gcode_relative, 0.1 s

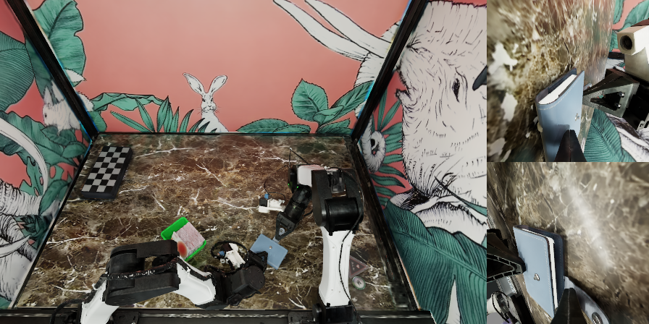R 261 -201 17, -51 42 -75, 61 -44 -66, 0. L 193 -148 25, 73 -53 -43, 36 -24 90, 0. Camera -128 -75 881, 63 -1 -77, 0 -100 1

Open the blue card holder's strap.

T1 G91 G1 X-1.2 Y0.5 Z-2.1 A0.4 B0.7 C0.1 S0.0
